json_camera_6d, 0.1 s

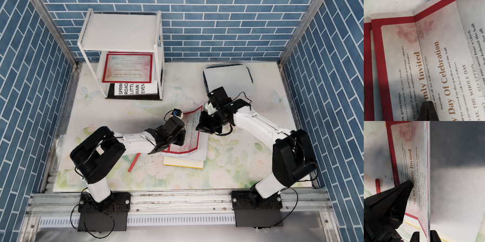R 75 33 941, -52 33 79, 84 37 40, 11. L -10 56 1016, 35 -10 93, 92 21 -33, 0. Camera 963, 2 -46 -89
{"right": {"position": [0.075, 0.033, 0.941], "rotation": [0.154, -0.869, 0.471, 0.840, 0.365, 0.400], "gripper": 0.011}, "left": {"position": [-0.010, 0.056, 1.016], "rotation": [0.168, -0.972, -0.164, 0.920, 0.215, -0.328], "gripper": 0.000}}

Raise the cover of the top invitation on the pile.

{"right": {"position": [0.075, 0.031, 0.940], "rotation": [0.159, -0.873, 0.460, 0.842, 0.363, 0.398], "gripper": 0.010}, "left": {"position": [-0.020, 0.076, 1.029], "rotation": [0.209, -0.973, -0.094, 0.927, 0.228, -0.296], "gripper": 0.000}}
